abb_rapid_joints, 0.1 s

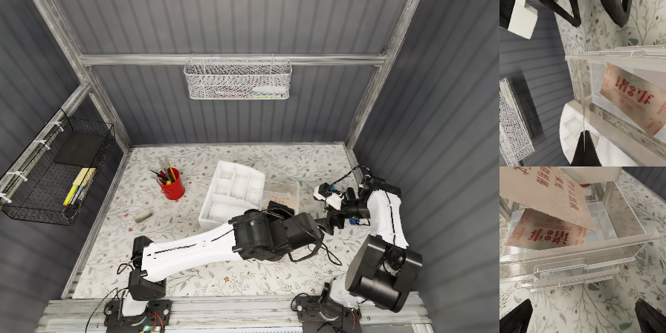R joints -27 82 64 -78 -55 -97, 256 -277 190, 30 77 -57, 93 -37 -1, 96. L joints -81 119 131 -71 -46 43, 199 -144 291, 76 -23 -60, -56 24 -80, 0. Camera -118 -56 886, 63 -1 -77, -2 -100 -1
T_ROB_R: MoveAbsJ [-27.1,82.2,63.8,-77.7,-54.5,-97.4], vmax, fine, tool0;
T_ROB_R: g_MoveTo 96.2;
T_ROB_L: MoveAbsJ [-80.6,119.3,130.7,-70.7,-46.0,43.2], vmax, fine, tool0;
T_ROB_L: g_MoveTo 0.5;

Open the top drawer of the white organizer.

T_ROB_R: g_MoveTo 97.0;
T_ROB_L: MoveAbsJ [-77.8,118.9,125.2,-66.0,-44.0,44.3], vmax, fine, tool0;
T_ROB_L: g_MoveTo 0.0;
